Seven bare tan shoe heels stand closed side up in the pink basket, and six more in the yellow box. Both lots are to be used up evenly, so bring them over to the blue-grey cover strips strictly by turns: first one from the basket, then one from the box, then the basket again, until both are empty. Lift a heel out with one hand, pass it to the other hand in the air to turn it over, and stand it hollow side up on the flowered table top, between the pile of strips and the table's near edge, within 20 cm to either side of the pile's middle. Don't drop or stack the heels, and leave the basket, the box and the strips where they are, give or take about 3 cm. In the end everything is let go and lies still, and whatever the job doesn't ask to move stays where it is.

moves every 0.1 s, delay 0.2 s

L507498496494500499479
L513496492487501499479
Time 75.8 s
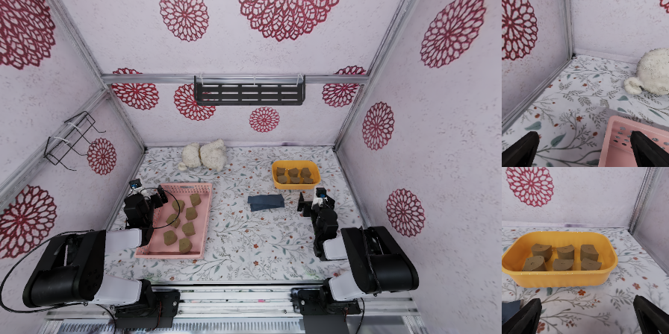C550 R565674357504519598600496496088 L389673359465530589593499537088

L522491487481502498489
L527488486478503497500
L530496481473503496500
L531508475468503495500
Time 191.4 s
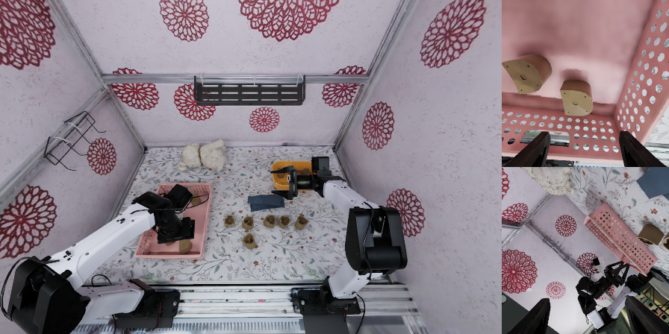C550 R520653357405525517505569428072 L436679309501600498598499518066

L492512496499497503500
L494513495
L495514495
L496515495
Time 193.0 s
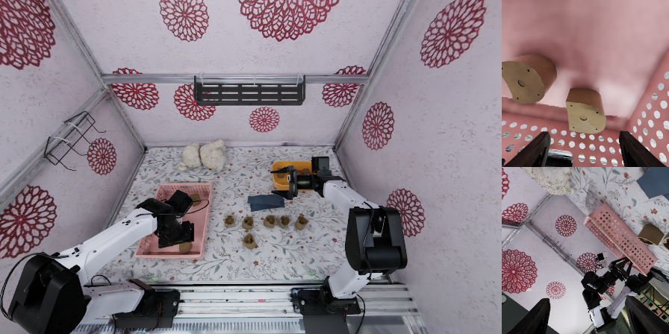C550 R520653357405525517505569428072 L434685308499600499598501522066

hold
L503510500
L506519501
L506524502
L505524504
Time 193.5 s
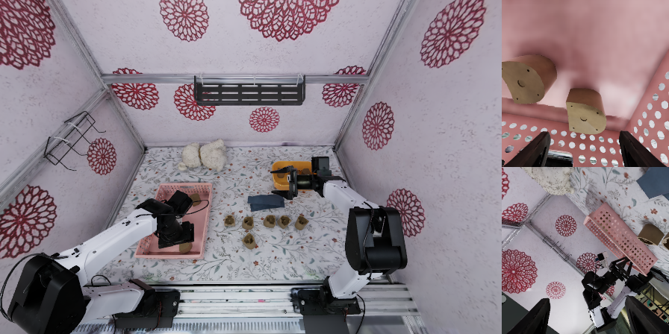C550 R520653357405525517505569428072 L434687307499600499598501521066

L503523505501498499493
L502523504501499499493
L502520502500499499488
L501516501500499500491
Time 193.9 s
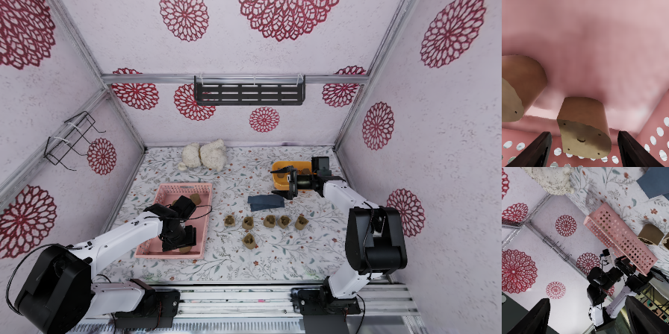C550 R520653357405525517505569428072 L434694307498600497598502521059

L501510502500499500474
L501506502500499500479
L502501503500499500487
L503497505501499499487
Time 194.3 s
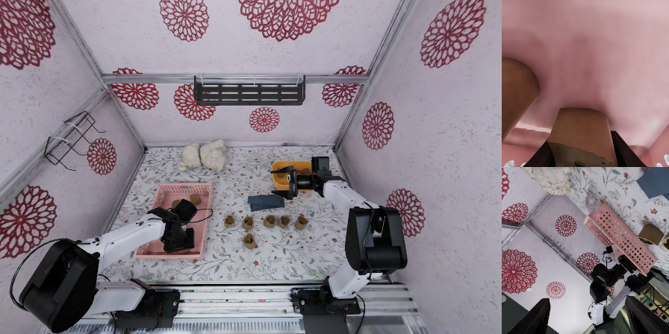C550 R520653357405525517505569428072 L434697306498600497598502521044

L502486503503499498487
L501474501505499497490
L502462502508498494490
L503456504510498492490
L512456507509500487490
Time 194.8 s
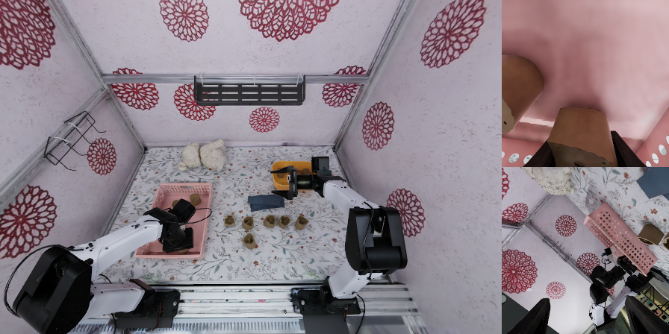C550 R520653357405525517505569428072 L434692306501600503598499521044

L519457509508502482490
L518469508504503484490
L524471513506505483490
L529470517508507481490
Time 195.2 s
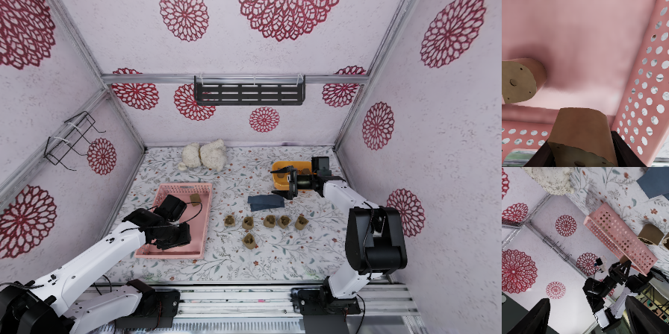C550 R520653357405525517505569428072 L437680309513598514596484521044

L528472518509507483490
L531471521511508479490
L534472522513509477490
L539471526515510473490
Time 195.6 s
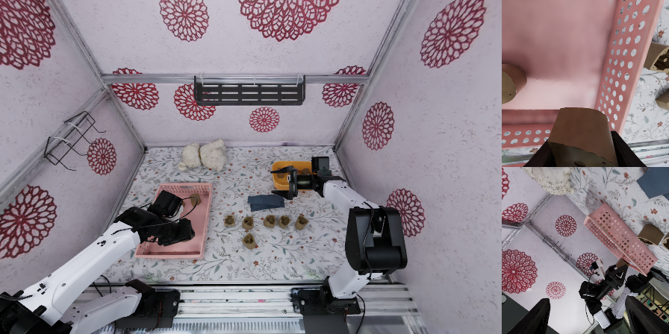C550 R520653357405525517505569428072 L442675311526595517595472516044

L543470529516511471490
L546470527516512471490
L548470525516513471490
L548469524517513471490
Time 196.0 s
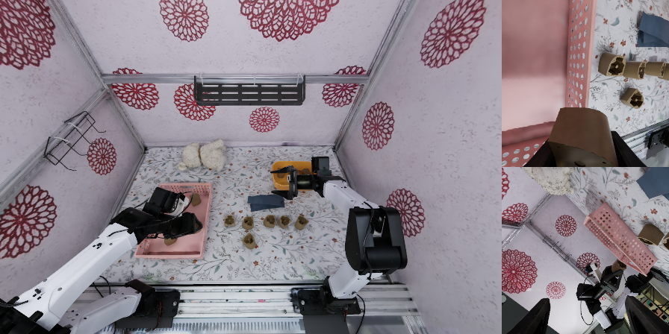C550 R520653357405525517505569428072 L451669317547584526586450505044

L547469524517513470490
R492506493493497499500 L547469524517512470490
R485512486486495499500 L547468524517512469490
R475511480482491498500 L547466524518512469490
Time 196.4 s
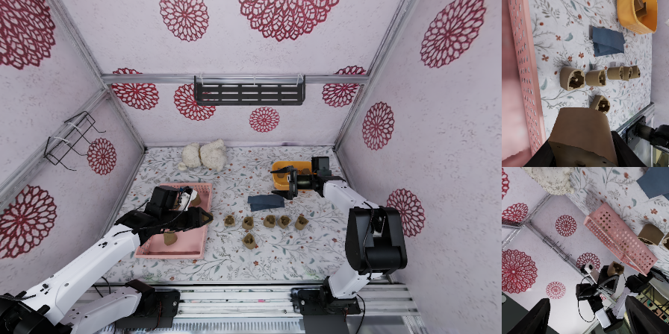C550 R520653356405525517505569428072 L462665323567567531572432490044

R468511476480488498500 L546464524518512469490
R464507476482487497500 L546462524519511469490
R465505477485487497500 L545461522520511469490
R476505482488491498500 L533463516518509476490
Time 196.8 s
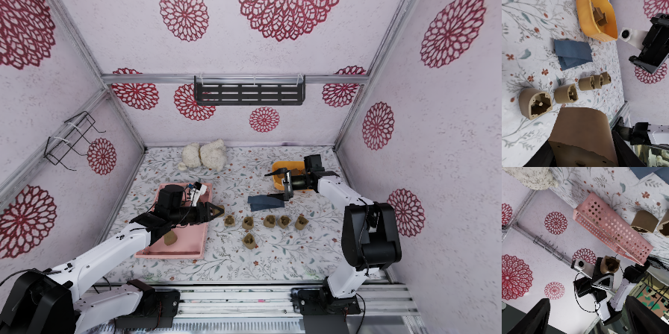C550 R512654352404528504514558420072 L473663330583546531554418478044

R481506483491494498500 L528461514517508478490
R485507484493496499500 L525460512517507480490
R485505485494497499500 L524466510515507482490
R485505486495497499500 L521470508513507484490
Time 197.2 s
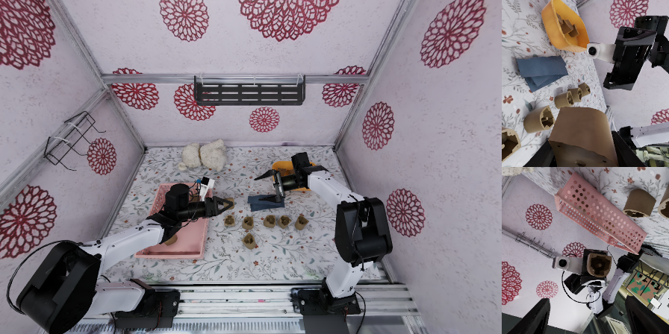C550 R505654348405530494522552418072 L482659335591527532537413467044

R487504487496498499500 L517470507512506486490
R491502490497499499500 L513472505511505488490
R493500493 L512475504510505489490
R493497495 L512477505510504490490
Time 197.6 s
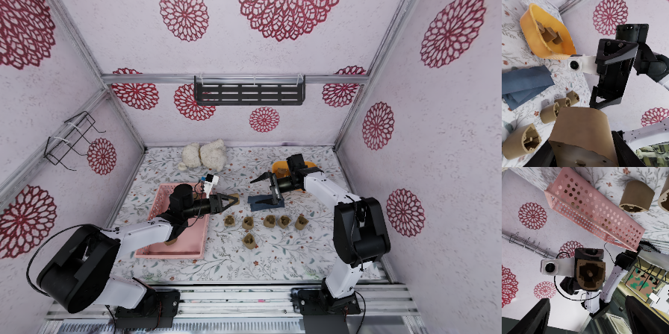C550 R502655345405530490524549416072 L486657338594517530528412463044

R493495495 L512481506509504490490
R492494496500500500500 L512482506509504490490
R492493496 L511482507509503490490
R494493496 L509479505509503491490
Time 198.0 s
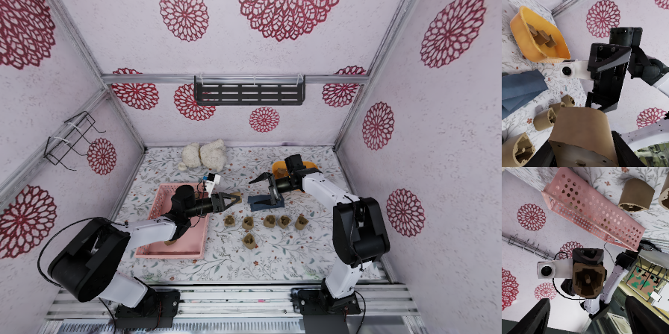C550 R500655345405530490524548415072 L488657339595512530524411462044

R495495495 L507477504509503492490
R497496495 L506477503509503494490
R497497495 L506480503509503495490
R497497495 L505482502508503495490
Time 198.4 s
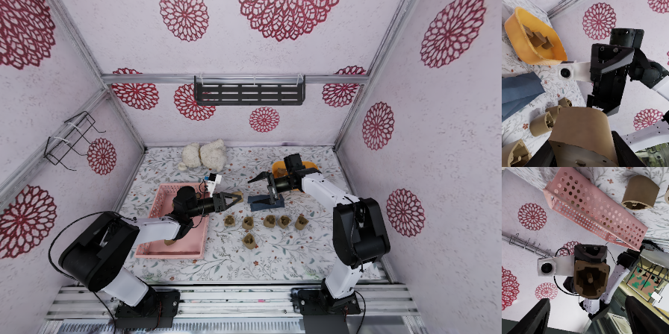C550 R500654346405530491524548415072 L489656340595508530520410460044

R497497495 L505483502508503496490
R497498495 L504486501506503496490
R499500496 L503490500505502497490
R500502498 L502495499503501499490
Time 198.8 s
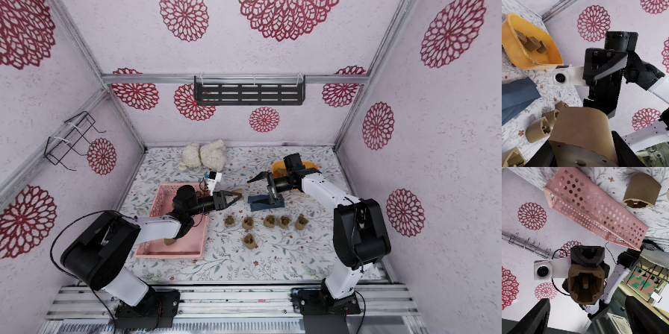C550 R499653345405530490524549416072 L490653341596504529517412456044

hold
hold
hold
hold
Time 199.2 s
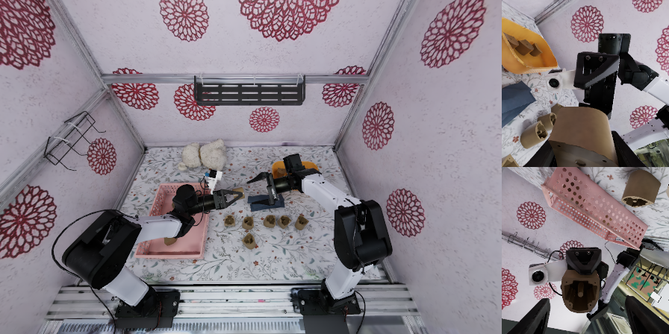C550 R499653344405530490524548416072 L490652341596502528516413454044

R491497504503501500500
R481494507505502501500
R473493503504501501500
R470492499
R477494498500501500500
R484496497498502500500
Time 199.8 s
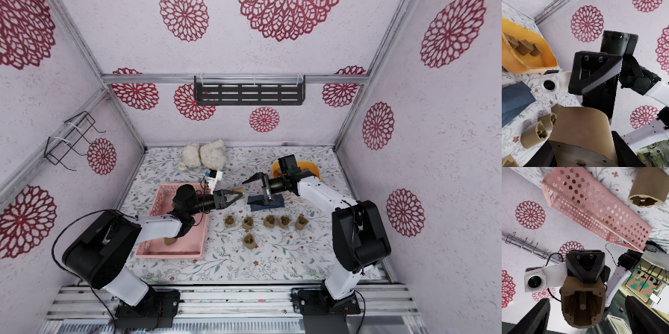C550 R492653343405530490525550417072 L490652341596503528516413454044

R493497501498502500460
R498497502499502500460
R499496503501501500477 L499498500
R499497502500501500486 L499497501
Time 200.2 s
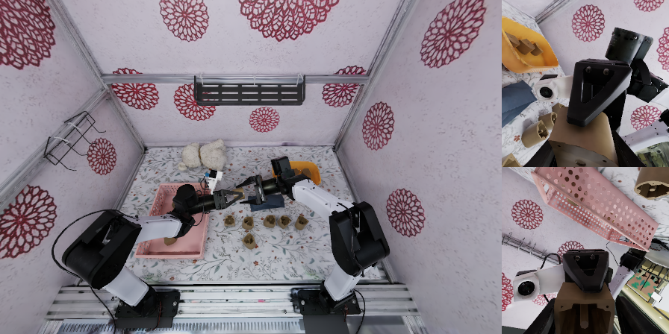C550 R488653342405531490524548416044 L491653340596504527516413454044

R499497502500501500486 L499497501
R499497502500501500486 L499498501
R499497501 L495498499500499499529
R499497502 L491499497500499499529
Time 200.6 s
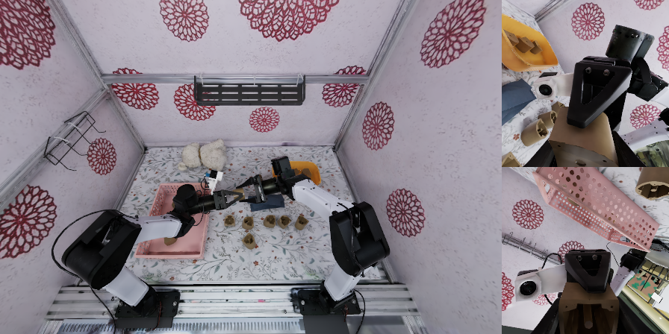C550 R488653342405531490524548416044 L491653340596504527516413454044

R508501504498501498490 L485500494500500499520
R516504506496501495490 L480505491
R527504500499501488490 L477509494497501501500
R536506494503501482490 L477509495497502501500
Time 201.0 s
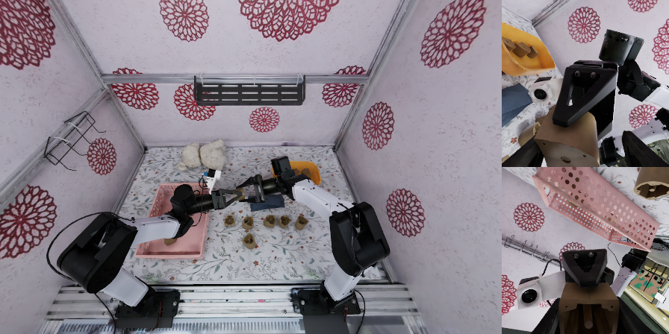C550 R488653342406532491524545414044 L488650340596501529516414451071

R536514481505499477490 L490508509502504501500
R533516471506496474490 L502509521505506501500
R523513475505496480490 L507509519505507501500
R523516476504496479490 L509510522510508501500
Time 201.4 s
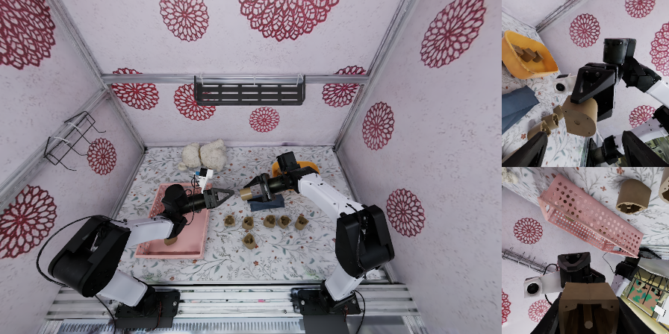C550 R497654341413549495530545416044 L483649343596500529515416449071

R525522474504496477490 L509511522515509501500
R527524471505496474490 L512512530519510502500
R527524469506496473490 L513514533521509502500
R527525470505496472490 L513514532522510502500
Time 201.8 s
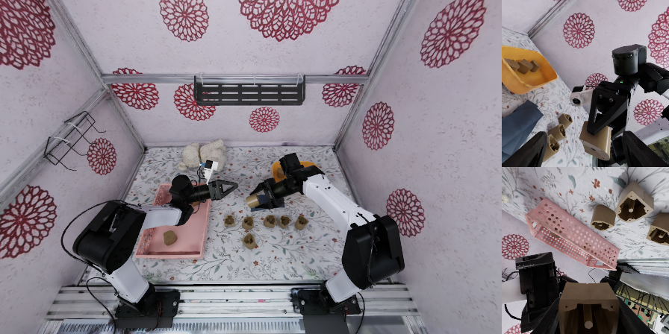C550 R504657335425566498540544420044 L487649353597497522512424436071

R528526472505497472490 L513515531522510502500
R528529474505498471490 L511515518518509502500
R528530474505498471490 L508515506515509502500
R526530478505499471490 L504515497509507502500
